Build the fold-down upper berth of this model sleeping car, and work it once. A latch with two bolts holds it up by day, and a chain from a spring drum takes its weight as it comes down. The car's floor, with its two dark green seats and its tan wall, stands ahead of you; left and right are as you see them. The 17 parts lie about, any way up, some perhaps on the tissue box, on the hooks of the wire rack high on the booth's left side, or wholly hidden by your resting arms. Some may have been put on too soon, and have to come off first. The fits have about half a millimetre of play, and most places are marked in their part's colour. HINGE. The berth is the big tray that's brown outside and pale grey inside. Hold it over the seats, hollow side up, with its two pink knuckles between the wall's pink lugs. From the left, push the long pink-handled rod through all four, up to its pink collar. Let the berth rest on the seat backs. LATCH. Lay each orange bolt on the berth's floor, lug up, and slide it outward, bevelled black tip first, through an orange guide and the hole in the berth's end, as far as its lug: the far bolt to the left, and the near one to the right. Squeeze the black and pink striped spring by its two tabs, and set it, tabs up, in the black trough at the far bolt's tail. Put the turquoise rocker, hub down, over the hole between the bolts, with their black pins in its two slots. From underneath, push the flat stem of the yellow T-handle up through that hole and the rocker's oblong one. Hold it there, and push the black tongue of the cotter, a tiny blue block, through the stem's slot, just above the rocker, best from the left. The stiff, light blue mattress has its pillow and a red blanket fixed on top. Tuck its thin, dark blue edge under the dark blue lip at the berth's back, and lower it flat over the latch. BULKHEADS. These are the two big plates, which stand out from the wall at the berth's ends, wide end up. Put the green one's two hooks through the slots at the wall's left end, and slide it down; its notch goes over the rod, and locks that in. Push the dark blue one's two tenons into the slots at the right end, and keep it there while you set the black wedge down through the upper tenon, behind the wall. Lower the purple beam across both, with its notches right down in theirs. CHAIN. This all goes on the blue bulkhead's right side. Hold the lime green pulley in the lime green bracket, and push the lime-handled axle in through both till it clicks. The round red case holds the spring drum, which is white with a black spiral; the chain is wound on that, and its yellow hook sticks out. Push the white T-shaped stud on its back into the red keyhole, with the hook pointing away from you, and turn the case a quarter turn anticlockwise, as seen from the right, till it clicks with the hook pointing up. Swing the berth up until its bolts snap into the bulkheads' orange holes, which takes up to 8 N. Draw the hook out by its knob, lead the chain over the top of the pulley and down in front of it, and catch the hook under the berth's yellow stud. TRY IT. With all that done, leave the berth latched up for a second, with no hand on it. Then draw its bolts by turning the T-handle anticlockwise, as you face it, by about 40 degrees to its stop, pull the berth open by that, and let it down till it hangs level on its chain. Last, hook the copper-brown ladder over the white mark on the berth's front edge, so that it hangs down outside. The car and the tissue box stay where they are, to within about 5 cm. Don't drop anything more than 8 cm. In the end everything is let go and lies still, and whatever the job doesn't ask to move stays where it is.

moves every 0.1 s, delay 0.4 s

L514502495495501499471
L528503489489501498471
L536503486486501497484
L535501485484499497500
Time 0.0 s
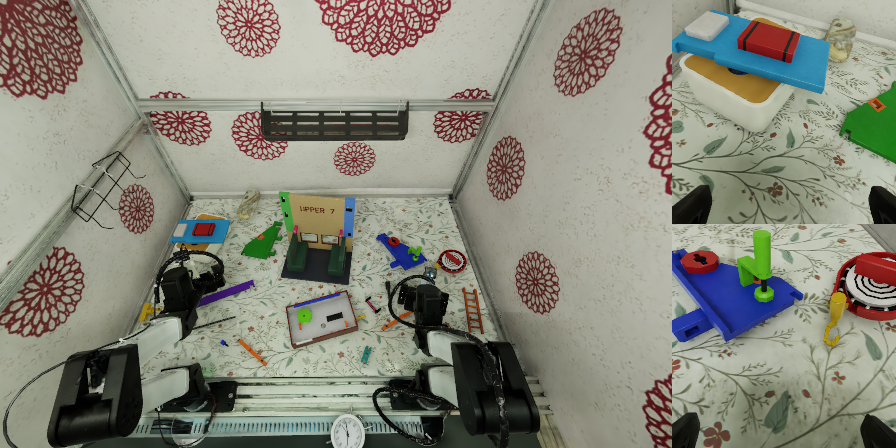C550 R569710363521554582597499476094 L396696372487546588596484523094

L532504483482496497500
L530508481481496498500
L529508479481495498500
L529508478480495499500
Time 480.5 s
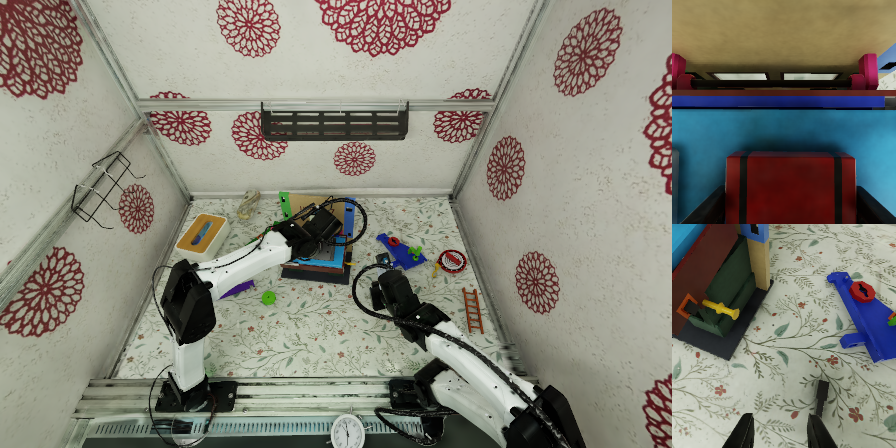C550 R532688357484563576597494524030 L486681382507583555599499488070

L501502502504500499490
L501502502504500499490
L501503502504500499490
L501502502504500499490
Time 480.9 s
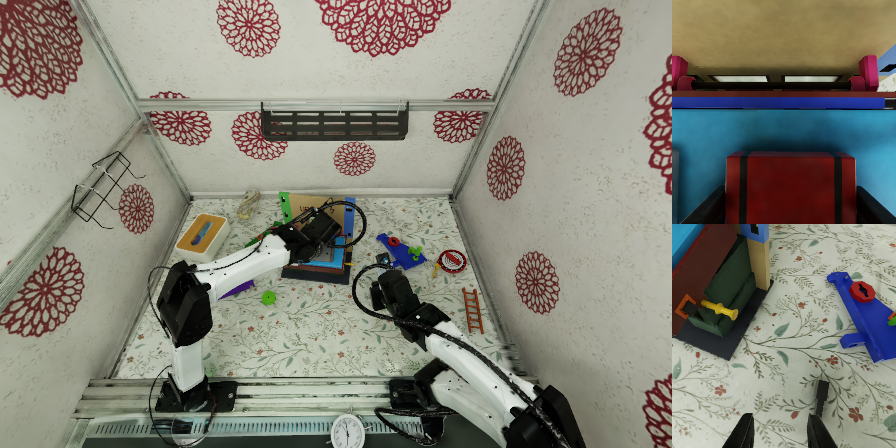C550 R532688357484563576597494524030 L485681383508581558599499488070

L501502502504500499490
L501503502
L502503502
L502503502
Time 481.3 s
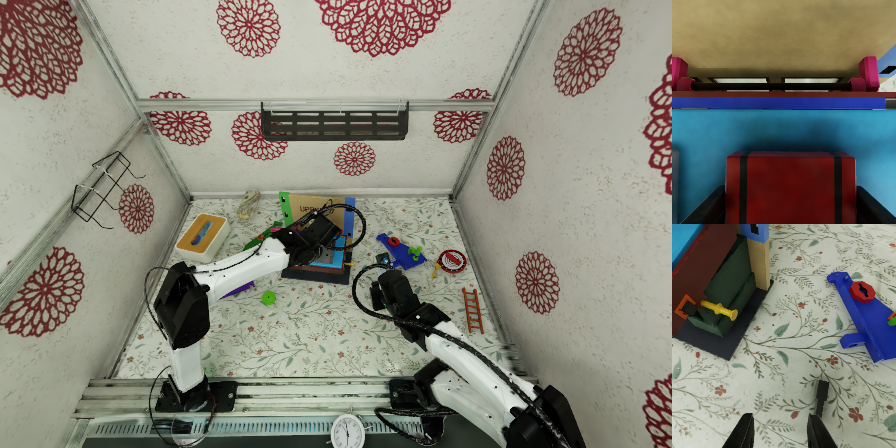C550 R532688357484563576597494524030 L485682383508579561599499487070

L501503502
L501503502
L502503502
L503503501
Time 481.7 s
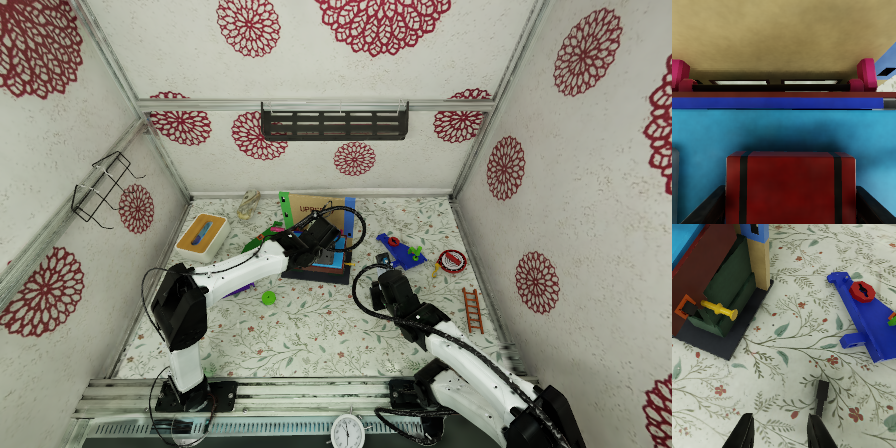C550 R532688357484563576597494524030 L485682383508577563599500487070

L503503501
L502503501
L502502501
L502503501
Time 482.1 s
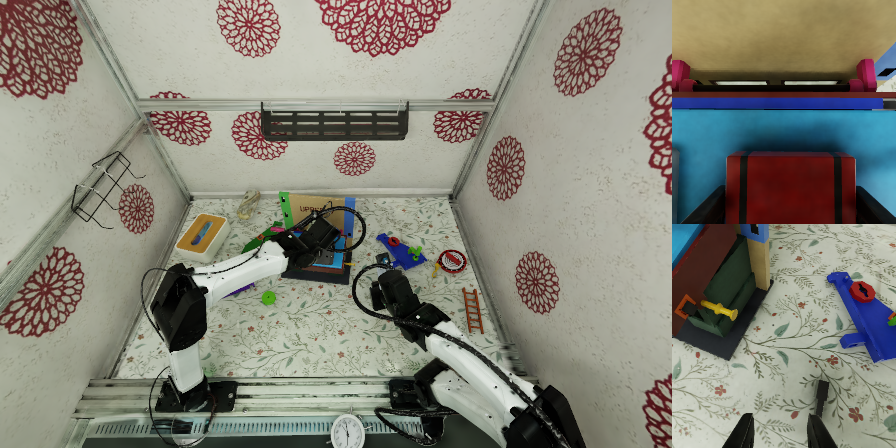C550 R532688357484563576597494524030 L485682383508577563599500487070

L503503501
L501501500
L500499500
L500499500500500500520
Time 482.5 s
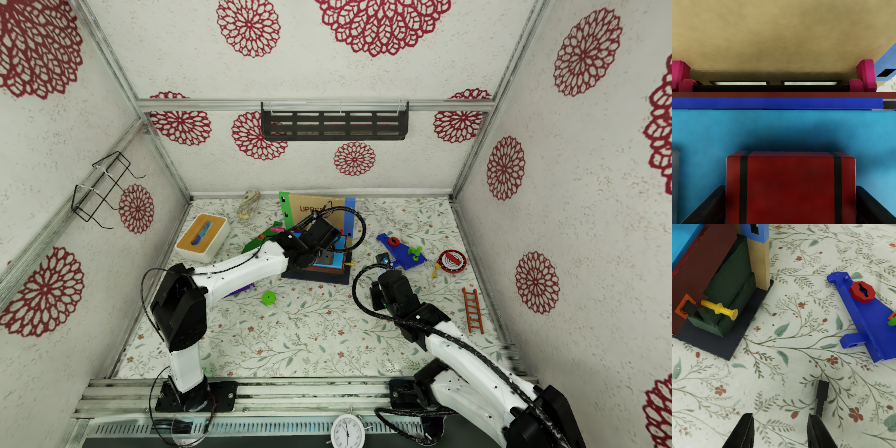C550 R532688357484563576597494524030 L485682383509577564599500487070

L500500500500500500520
L500499500500500500518
L497501497
L496503496497500503500
L495503496497500503500
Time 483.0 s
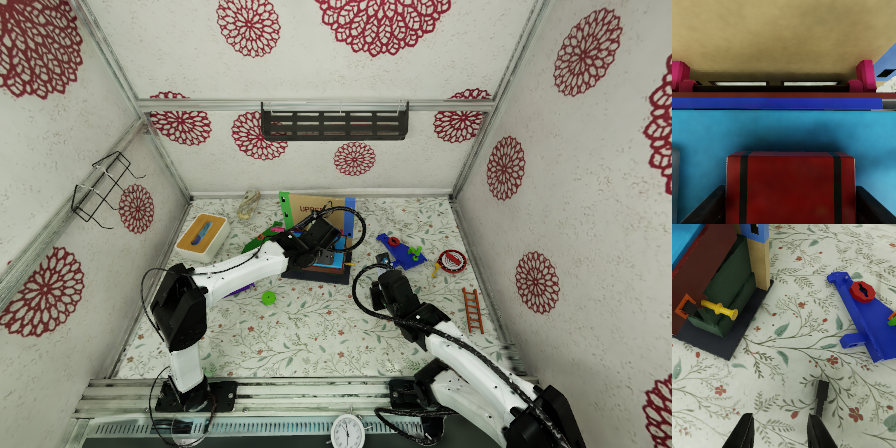C550 R532688357484563576597494524030 L486682383509576564599499487079

L495493488497500503500
L495482481
L495470476
L497458474
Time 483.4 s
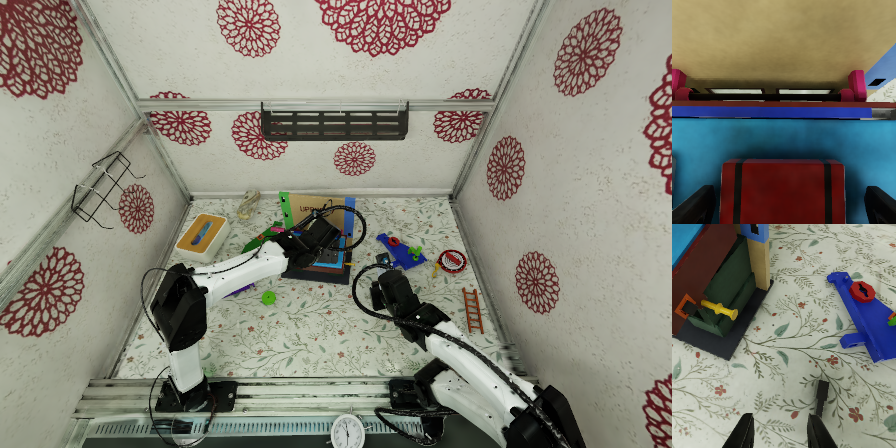C550 R532688357484563576597494524030 L486681383510575565599498487088

L499461481503499496500
L498473490502498497500
L497487496501497498500
L498493498
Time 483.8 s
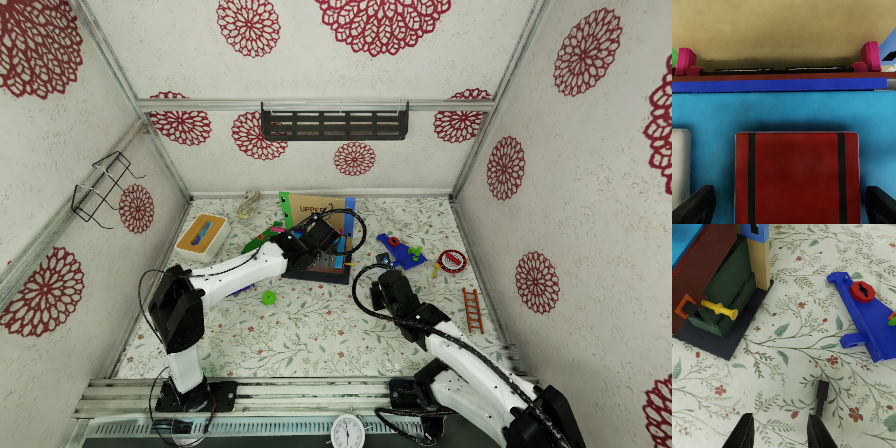C550 R532688357484563576597494524030 L484680379507578562599502486088

L500493499
L501492500
L501492500
L502493500
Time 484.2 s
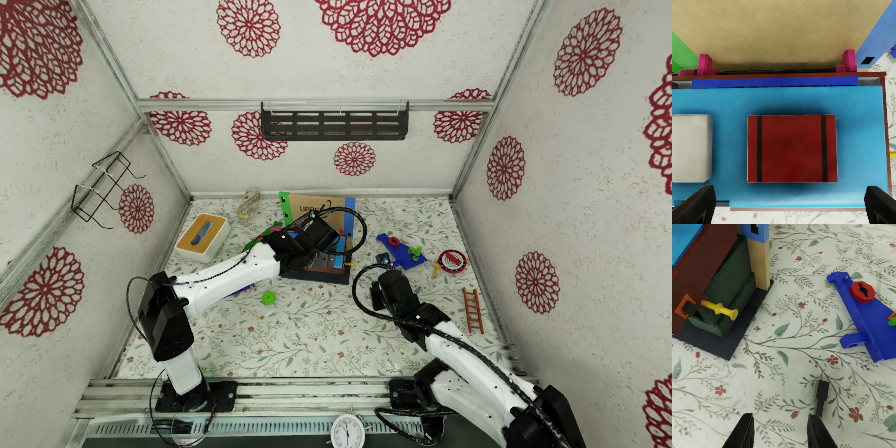C550 R532688357484563576597494524030 L484674375508577563599501486088

L501496499
L501497499
L500498500
L500498500
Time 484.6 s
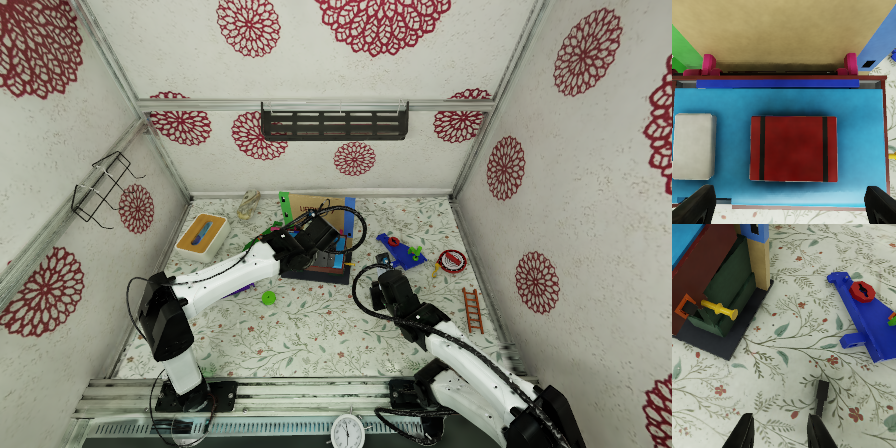C550 R532688357484563576597494524030 L484673375508577563599500488088

hold
hold
hold
hold
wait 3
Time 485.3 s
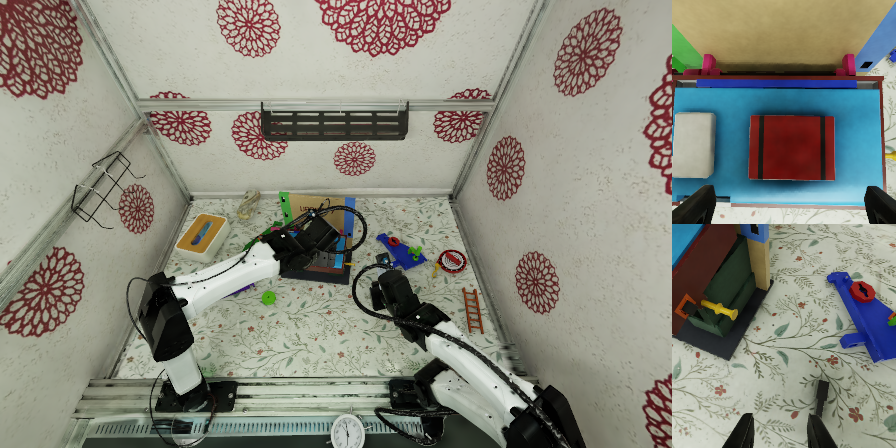C550 R532688357484563576597494524030 L484672375508577564599500488088

hold
L487501508498501501460
L474502515496502502460
L469503517495502502464
L462500515494503502484
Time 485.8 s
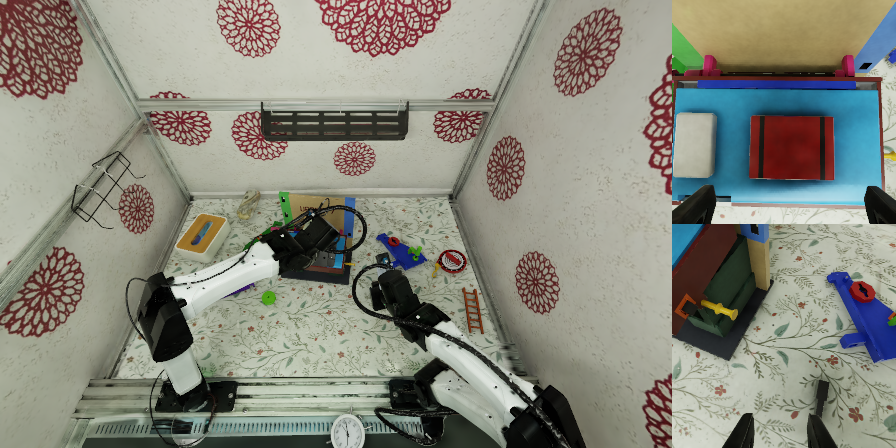C550 R532688357484563576597494524030 L484672375508577564599500488088

L463499509492505502492
L462499504491506503500
L459498502491506503500
L459497501491507502500
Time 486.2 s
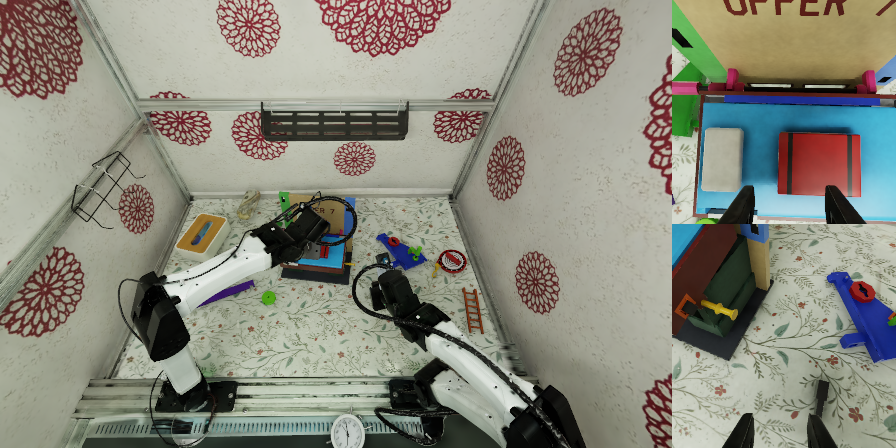C550 R532688357484563576597494524030 L477669380507577564599500490037

L460495501491507501500
L460498502492507501500
L461500504492508500500
L463502505493508500500
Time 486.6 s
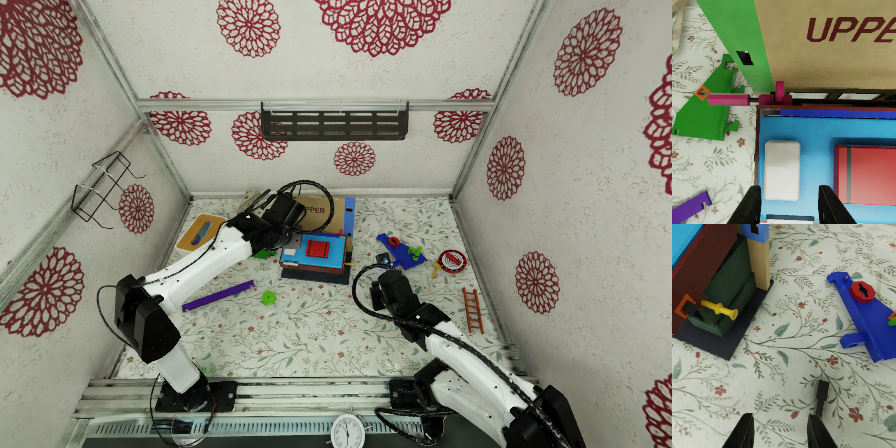C550 R532688357484563576597494524030 L464666384506579561599501489034

L466510507493508499500
L470517510494509498500
L473523511494509497500
L480535514495509497500
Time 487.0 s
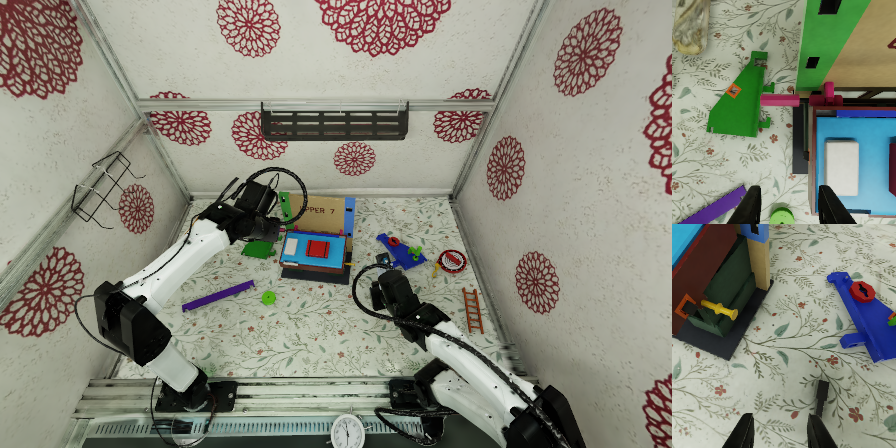C550 R532688357484563576597494524030 L449663386506583556599501488033

L489544516495508497500
L496548517496508497500
L502553520496507497500
L504555521497506497500
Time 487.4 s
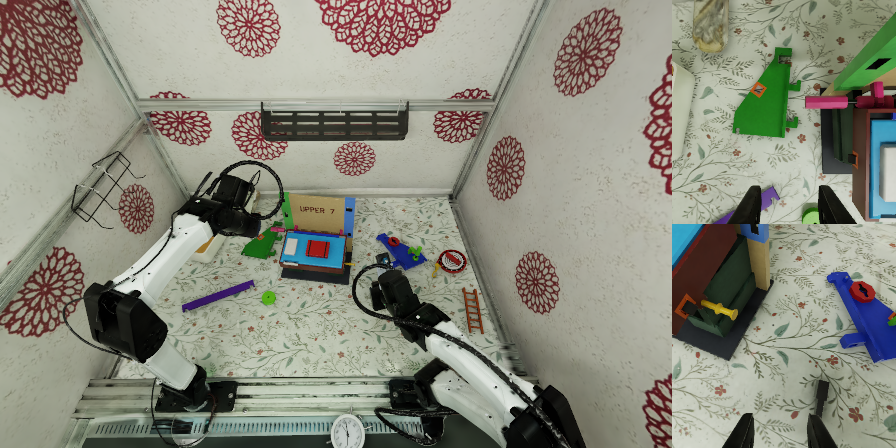C550 R532688357484563576597494524030 L436665390507585553599501486033

L506543517498505497500
L507542516499504496500
L508542517499504496500
L508547517498503496500
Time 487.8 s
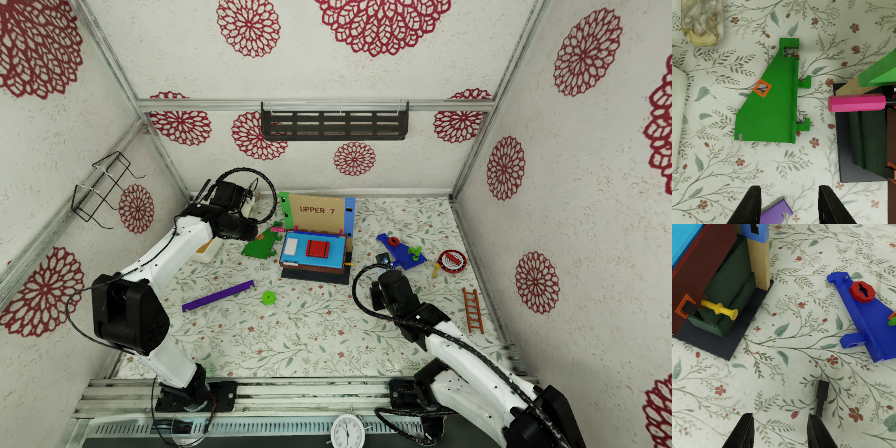C550 R532688357484563576597494524030 L433676394509586550598500482033

L507549515497503497500
L506544511497503497500
L505532508498503497500
L505528507498503497500
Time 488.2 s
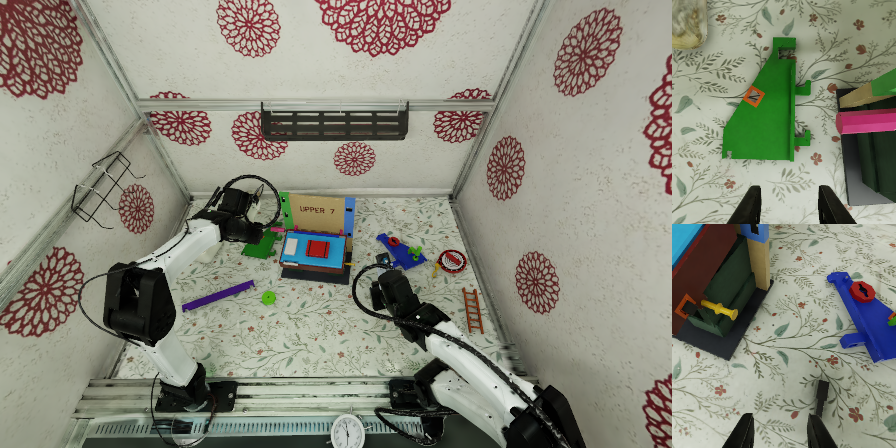C550 R532688357484563576597494524030 L434686398511586551598499480033

L504528505498502497500
L504530503497502498500
L503531501496502498500
L503530501496502498500
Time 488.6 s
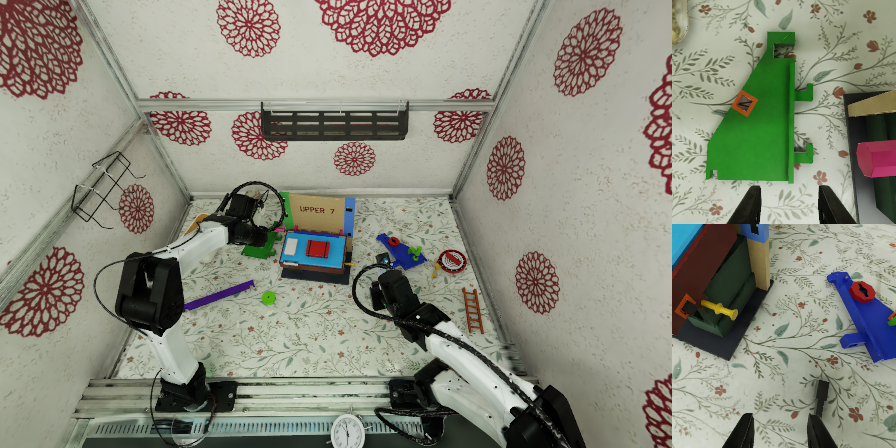C550 R532688357484563576597494524030 L435694402512586550598498480033

L504530500496502498500
L504530500495503498500
L504530499495503498500
L503526498495502498500
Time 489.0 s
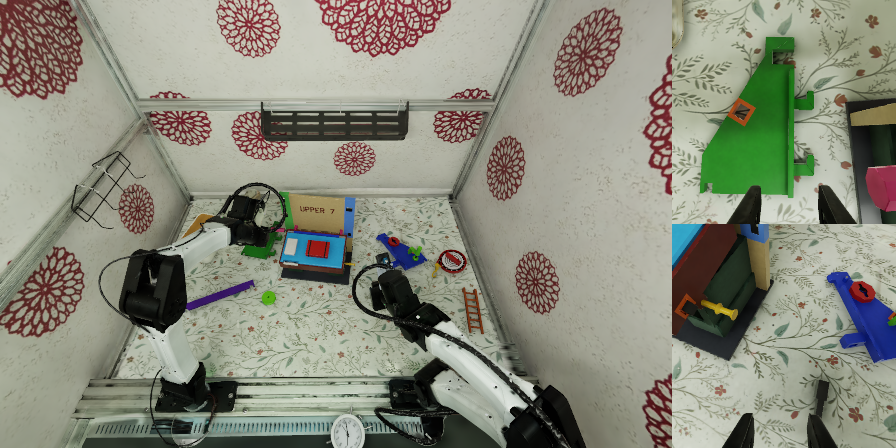C550 R532688357484563576597494524030 L436697404513585552598498479033

L503522497496503498500
L503520497496502498500
L503520496496502498500
L502521495495502498500
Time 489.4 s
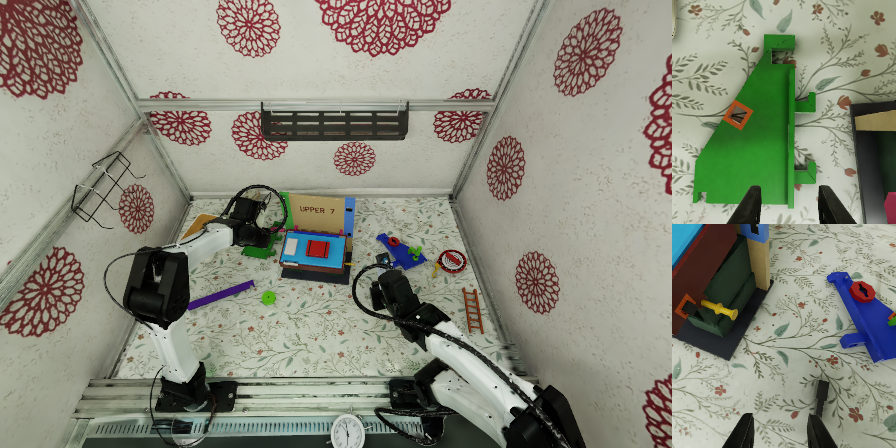C550 R532688357484563576597494524030 L436700405513585551598498479033

L502521495495502498500
L502519495496502498500
L501513496497502499500
L500504499
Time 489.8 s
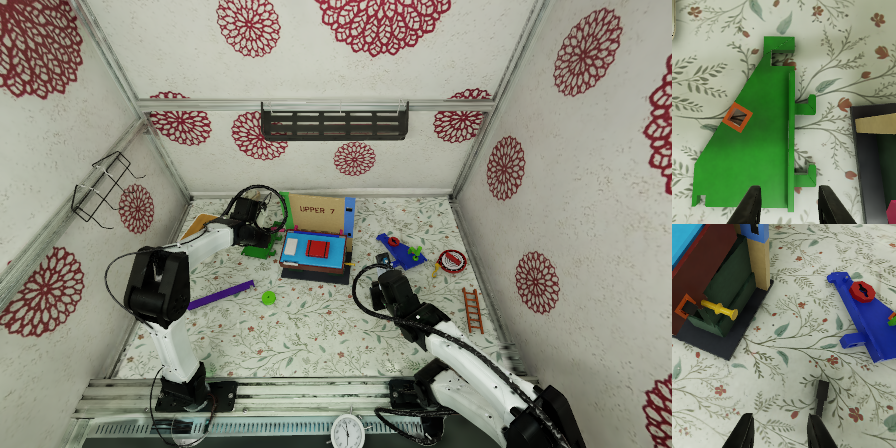C550 R532688357484563576597494524030 L436700406513585552598498479033

L499499502
L499498502
L499498502
L499499501
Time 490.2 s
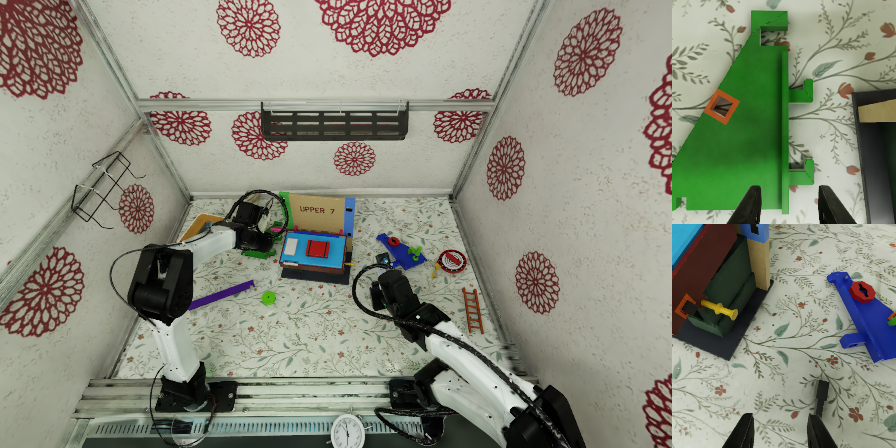C550 R532688357484563576597494524030 L437705404515587547597495478033

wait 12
L501507507
L502514511500499499500
L502518514
L502517512
L503512511
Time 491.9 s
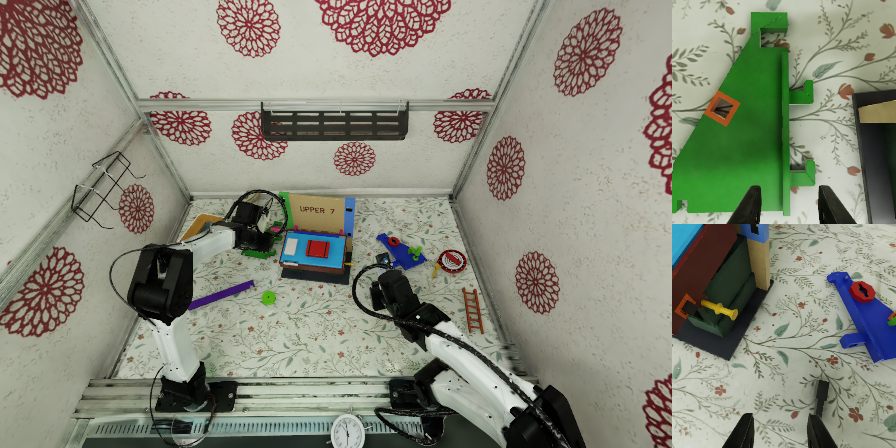C550 R532688357484563576597494524030 L437705404515587548597495477033

L504506511
L504504510
L503504509
L503506507
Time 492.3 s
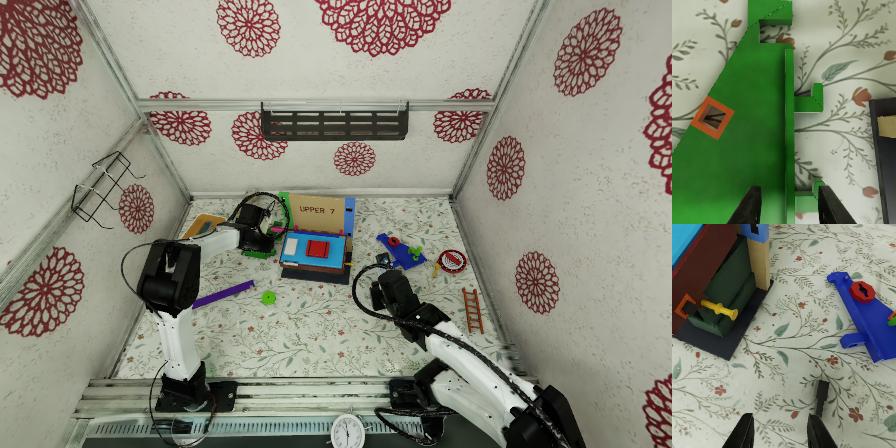C550 R532688357484563576597494524030 L437712407515588546597495478033

L503507507
L503507506
L503504505
L503501504
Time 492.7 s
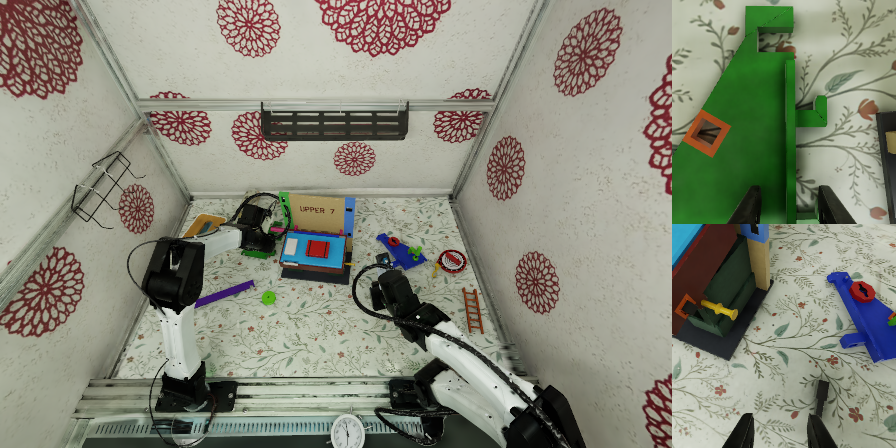C550 R532688357484563576597494524030 L438714409515587547597495478033

L502500503
L502500502
L502500502
L502500501
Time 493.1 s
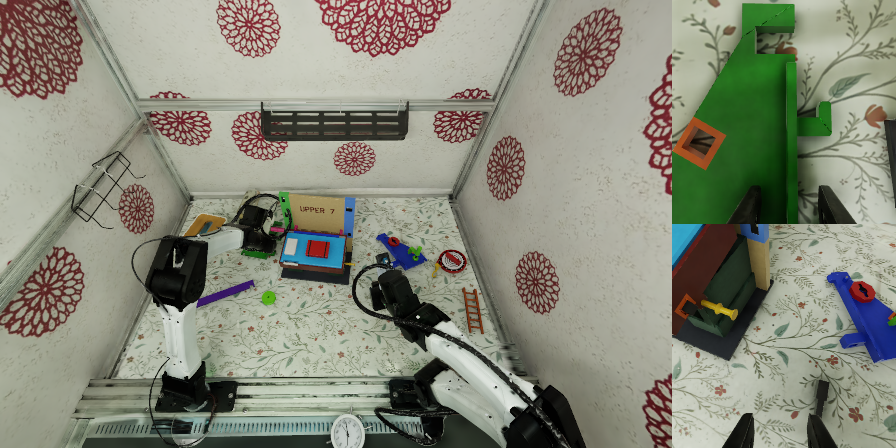C550 R532688357484563576597494524030 L438716410515587547597495478033

L502500501
hold
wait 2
L501500500499500499467
L501500500499500499467
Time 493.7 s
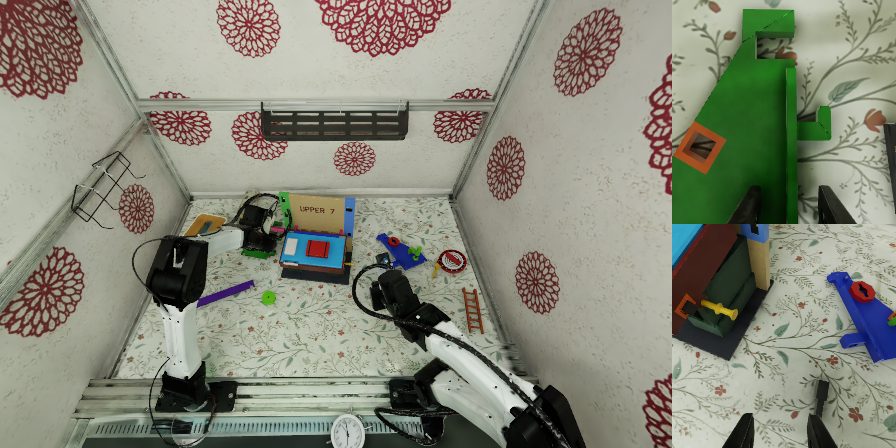C550 R532688357484563576597494524030 L438716411515586548597495478033

L501500499499500499487
L500501498499500500495
L500501498499500500495
L500501498499500500495
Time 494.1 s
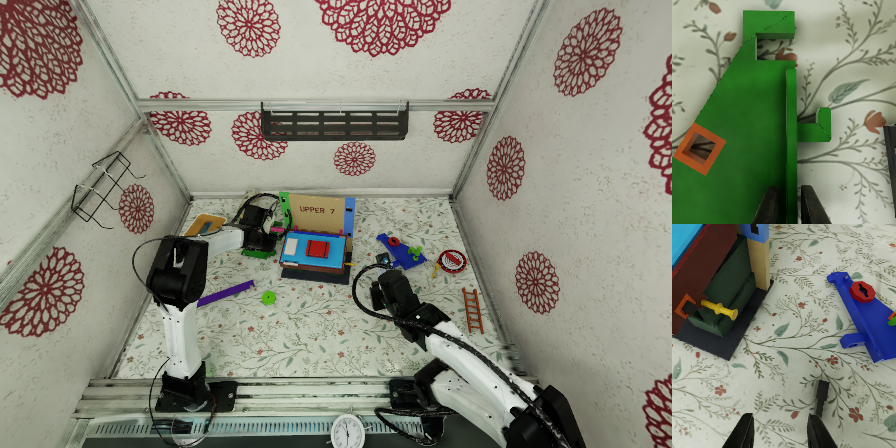C550 R532688357484563576597494524030 L438716411516586548597495478010

hold
L500501498
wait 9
L498491491
L495481484
L491471471
L487461462
L489464474503500500495
L492471492506500500495
L495482504506500500495
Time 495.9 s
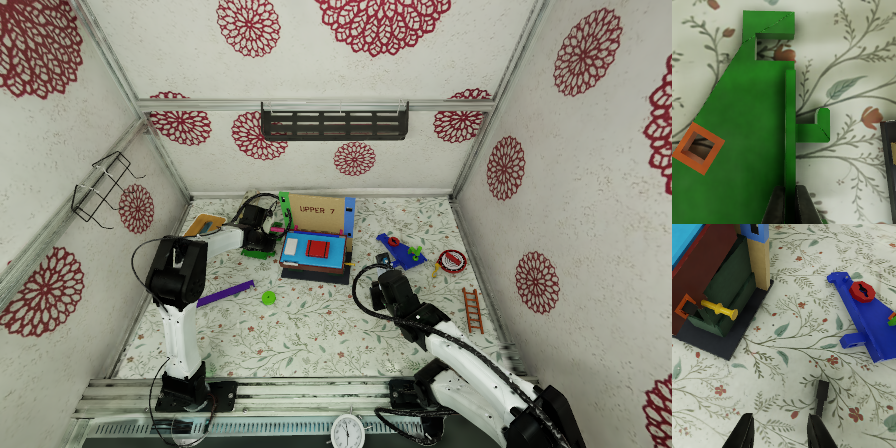C550 R532688357484563576597494524030 L438715409516587546597494478006

L495490504505500500495
L495490504505500501495
L495490505505500501495
L496488506506500501495
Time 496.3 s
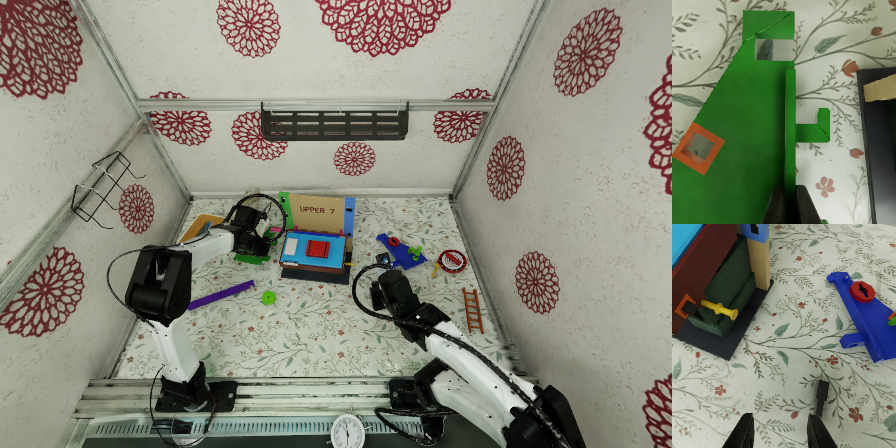C550 R532688357484563576597494524030 L436708400516589544597493478006

L498487507506500500495
L499489507505500500495
L499493505504501501495
L499499503
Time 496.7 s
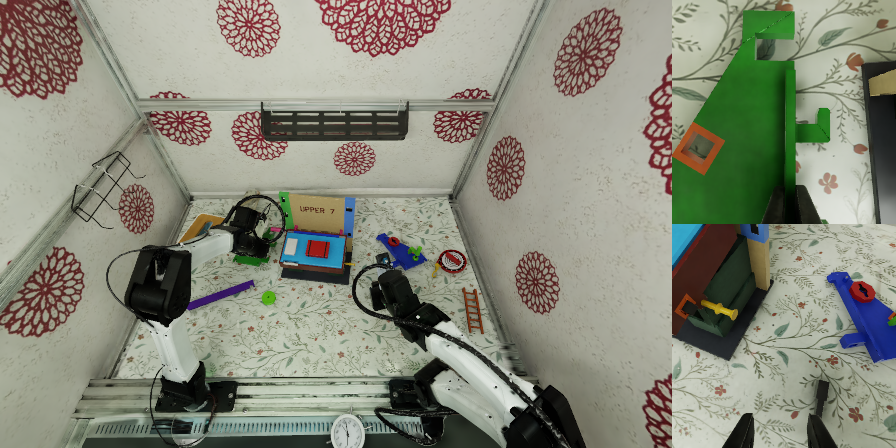C550 R532688357484563576597494524030 L436709399516589543597492479006

hold
hold
hold
hold
